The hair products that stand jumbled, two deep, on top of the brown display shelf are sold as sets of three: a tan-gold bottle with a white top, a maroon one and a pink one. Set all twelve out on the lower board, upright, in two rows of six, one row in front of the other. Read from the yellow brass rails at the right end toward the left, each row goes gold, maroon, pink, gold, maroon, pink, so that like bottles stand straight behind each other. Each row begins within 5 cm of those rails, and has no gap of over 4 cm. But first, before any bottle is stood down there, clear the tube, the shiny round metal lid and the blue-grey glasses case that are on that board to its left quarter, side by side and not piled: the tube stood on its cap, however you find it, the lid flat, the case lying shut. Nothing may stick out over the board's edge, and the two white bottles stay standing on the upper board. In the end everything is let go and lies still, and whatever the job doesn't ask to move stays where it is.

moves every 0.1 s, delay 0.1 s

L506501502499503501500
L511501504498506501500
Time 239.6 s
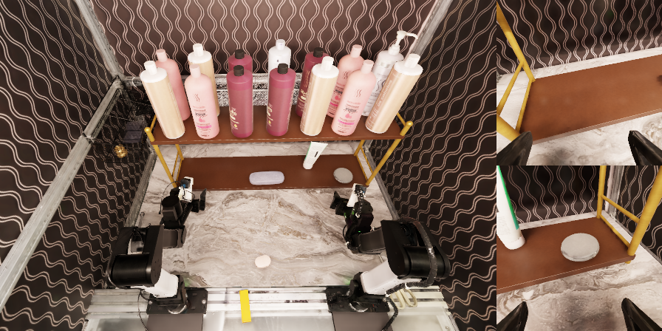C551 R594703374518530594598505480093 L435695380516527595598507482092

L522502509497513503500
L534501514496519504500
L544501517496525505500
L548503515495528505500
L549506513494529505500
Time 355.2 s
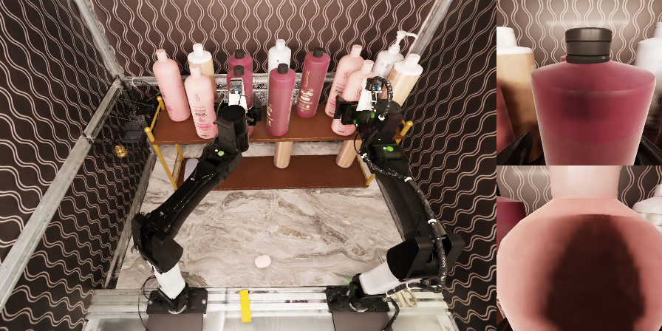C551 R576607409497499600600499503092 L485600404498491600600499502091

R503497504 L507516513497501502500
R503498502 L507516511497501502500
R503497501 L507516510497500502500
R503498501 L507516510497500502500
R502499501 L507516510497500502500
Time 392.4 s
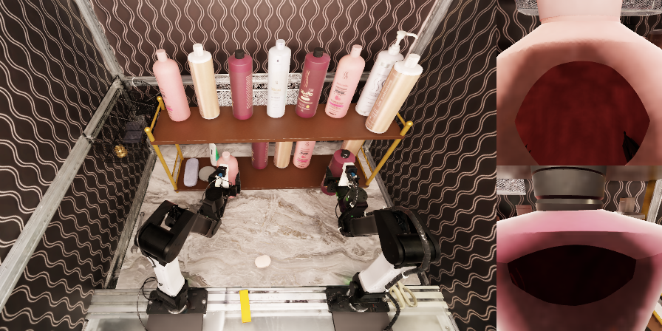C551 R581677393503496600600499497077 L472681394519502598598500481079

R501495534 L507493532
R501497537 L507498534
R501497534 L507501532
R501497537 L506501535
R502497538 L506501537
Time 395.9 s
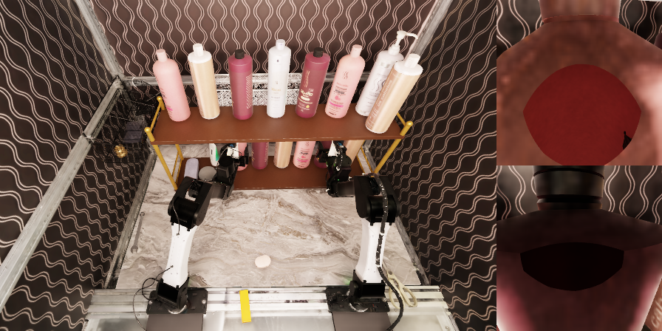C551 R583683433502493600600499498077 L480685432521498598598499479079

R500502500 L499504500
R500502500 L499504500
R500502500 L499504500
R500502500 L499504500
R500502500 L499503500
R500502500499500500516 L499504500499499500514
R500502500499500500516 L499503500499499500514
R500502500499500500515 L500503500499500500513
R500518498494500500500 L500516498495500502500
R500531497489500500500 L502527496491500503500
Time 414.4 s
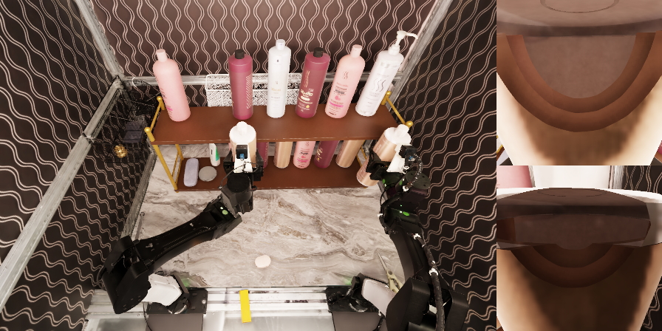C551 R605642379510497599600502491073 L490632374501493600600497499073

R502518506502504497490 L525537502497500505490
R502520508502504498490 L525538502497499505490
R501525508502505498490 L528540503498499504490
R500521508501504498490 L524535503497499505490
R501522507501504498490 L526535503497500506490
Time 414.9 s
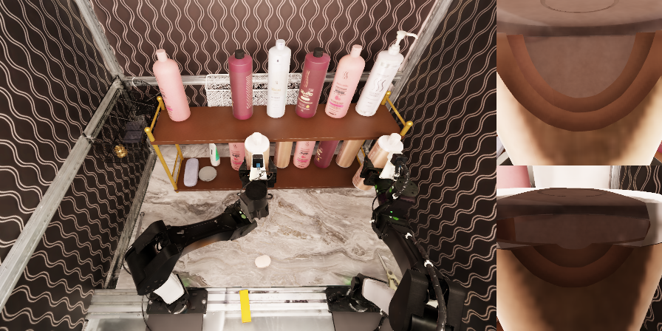C551 R604653380513497599599502487073 L502646376500494600600498500073

R502520506502504497490 L526532503498499505490
R501522506503505497490 L530531503499499503490
R500518506502504497490 L526525503499500503490
R500520506502504498490 L527525502498500503490
R500520506503504497490 L528524503499500503490
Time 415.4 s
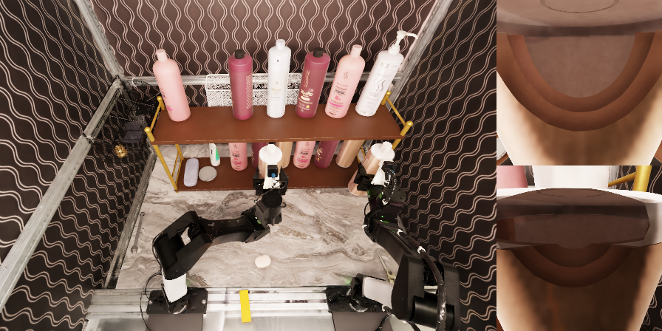C551 R604662381516498599599501484073 L512658376500496600600499500073

R500522506504504497490 L532527505
R500519505503504498490 L528526503498500504490
R500516504502504498490 L527530502497500506490
R500510503503503498490 L524528502497500506490
R500508503504503497490 L523525503498500505490
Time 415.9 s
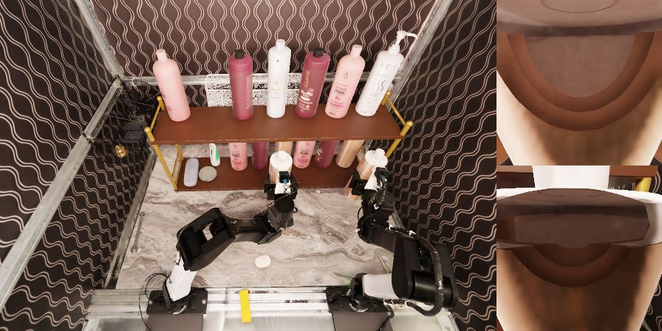C551 R604671382519498598598501481073 L522667378498495600600497502073

R500510502503503497490 L521524503497501506490
R499512502502503498490 L518523502497501507490
R499510502 L514518501497501507490
R500508502 L513517501497501507490
R500507502 L512516501497501507490
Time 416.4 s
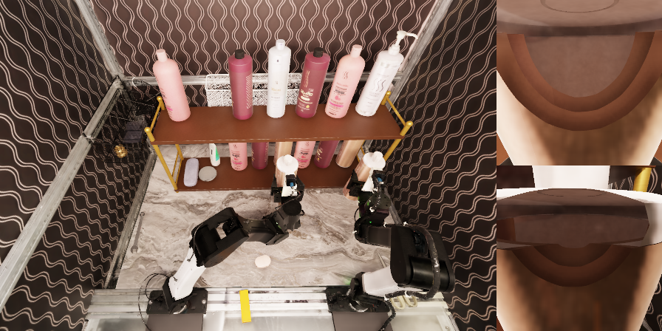C551 R603674382521496598598501479073 L526672378497494600600496502073

R500508501 L513516501497501507490
R499510501 L513518501497501508490
R499512501 L513519501496501508490
R499513502 L513519501496502509490
R498512502 L511517500496502509490
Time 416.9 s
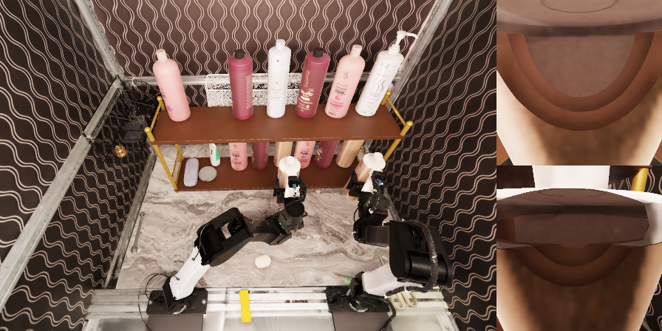C551 R604675382522494597598501478073 L529673379496494600600494503073

R498510501 L509515500496502509490
R498508501 L508514500496502509490
R499507501 L508513500496502508490
R499508501 L508514501496502509490
R499508501 L508514501496502509490
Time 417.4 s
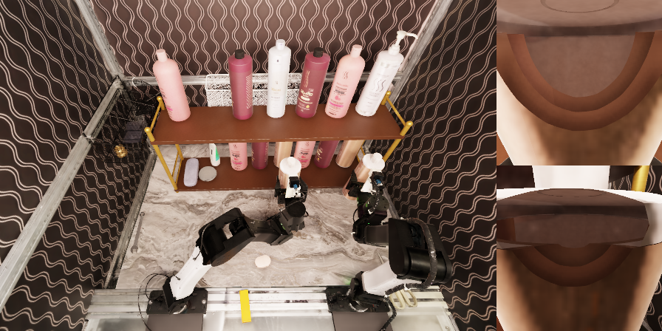C551 R604675382522494597598501478073 L530674379496494600600494504073

R499508501 L507514500496502509490
R499504500 L506514500496502509490
L504512500497502507490
R500495499 L503508501498502506490
R500494499 L502505501499501504490
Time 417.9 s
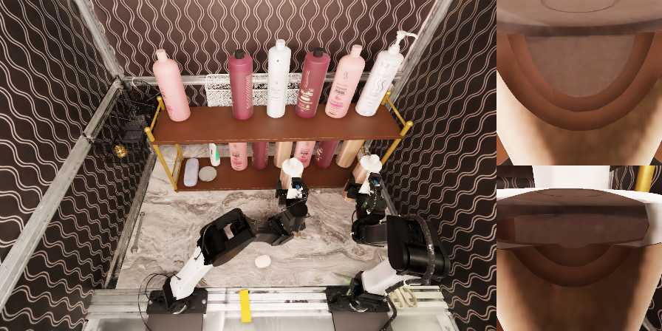C551 R603679383522497597597500478073 L531677379497496600600499503073

R500494500 L501502500
R500494500
R500494500
R500494500 L499498500
R500494500 L499498500
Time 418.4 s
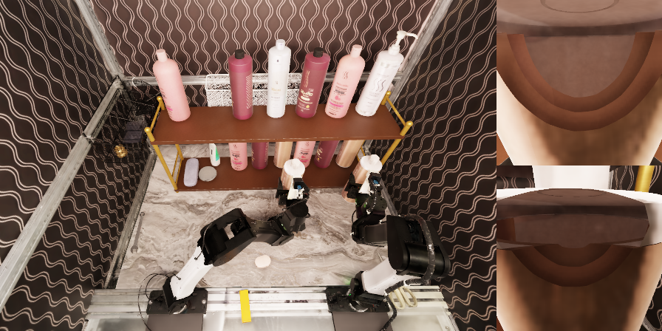C551 R603679383522497597597499478073 L532678379499497600600503501073

R500494500 L499498500
R500494500 L499498500
R500494500 L499498500
R500494500 L499498500
R500494500 L499498500
R502493510 L499498511
R505493520503500499490 L499498522502500499490
R508491533504500499490 L500498535503500499490
R511486541506500499490 L498500544504500500490
R512483544506501498490 L496500550503500500490
R513483544506501499490 L497498548503501500490
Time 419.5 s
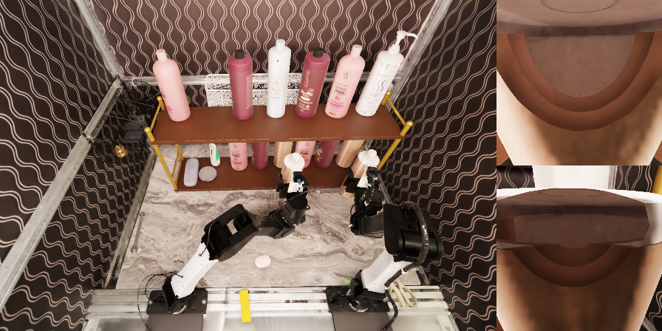C551 R605680394522497597597499478073 L532679390497495600600502504073

R510486532505500499490 L501496532502503500490
R510492528 L505495527502504500490
R508497524 L506497524501504501490
R510498525 L508499524500504501490
R509497523 L507501521499505502490
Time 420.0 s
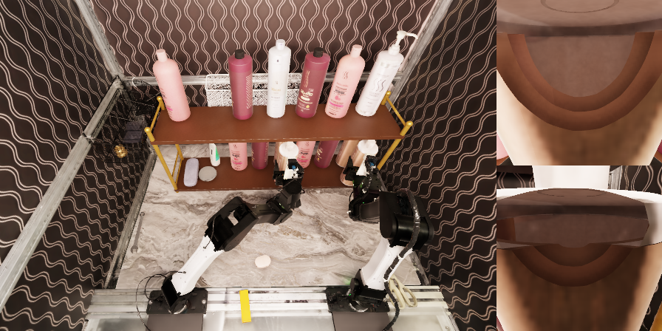C551 R607679404522493597597500478073 L530678402495492600600500505073

R508496516 L503501516499504502490
R506498512 L500504513
R505501509 L500505511
R505503509 L502505509
R505502508 L502504508
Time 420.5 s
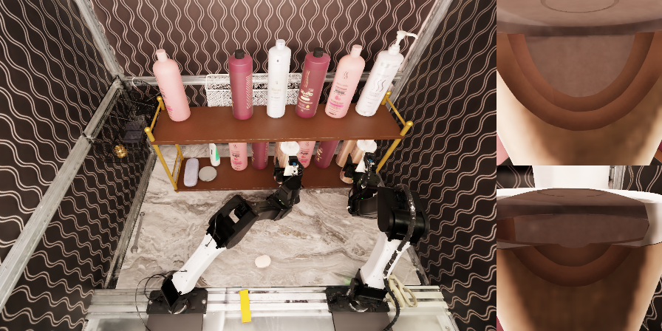C551 R609681409522495597597499477073 L531681407498494600600503503073

R505498508 L502503508
R505500507 L500500508501501497490
R505502507 L500502508
R505502505 L499502507
R505502505 L499502506
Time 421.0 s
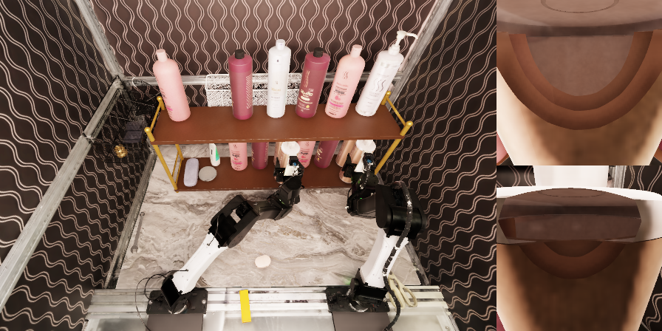C551 R609682410522493597597499478073 L532682408498494600600503502073

R505502504 L498502505
R505502504 L499502504
R505502504 L499502504
R505502504 L499502504
R504502503 L499502504
R503502502 L499502503
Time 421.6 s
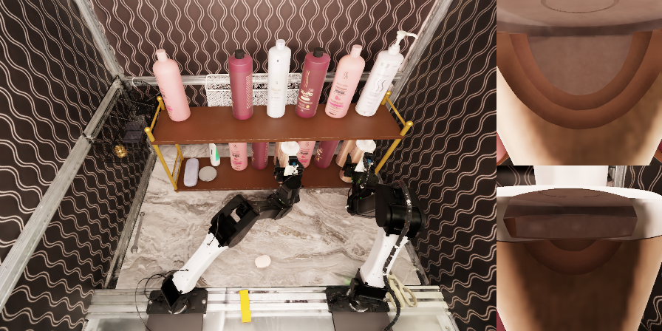C551 R609682411522492597598499478073 L532682409498493600600502502073

R502502501 L499502502
R501502501
R501502501
R501502500
R500502500
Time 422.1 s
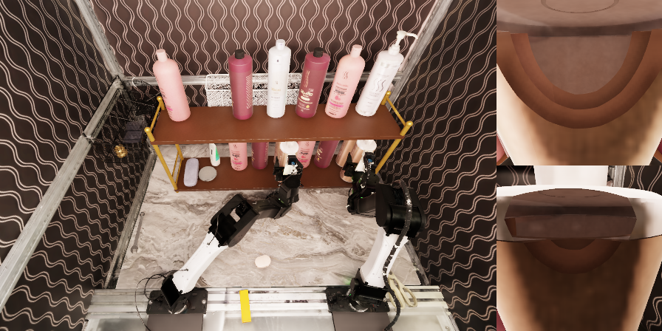C551 R610682411522492597597499478073 L532683410499493600600501501073

R500502500
R500502500
R500502500
R500502500
R500502500
R500502500
R500502500499500500520 L500501499500500501520
R500502500499500500520 L500501499500500501520
R500502500499500500519 L500501500500500501518
R499521497492500502500 L500516499496500506500
